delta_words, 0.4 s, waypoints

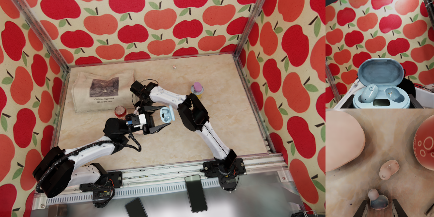R -135 956 470, -30 95 -12, -75 -15 65, 30. L -4 636 314, 93 -36 11, 24 33 -91, 59. Camera 977, -2 88 48, 100 2 0

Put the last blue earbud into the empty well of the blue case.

R left 2 up 1 tipaway 0 open 1 L right 0 tipaway 0 close 14
